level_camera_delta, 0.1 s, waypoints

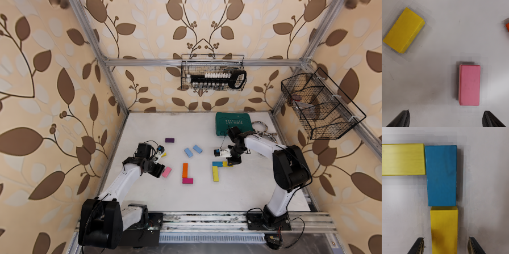R 215 846 432, -20 98 0, 4 1 100, 42. L -194 814 377, 20 91 36, 87 0 -49, 73. Camera 889, -1 77 63, 100 1 0

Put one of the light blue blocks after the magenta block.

R461473517501527500499 L500500500500500500499
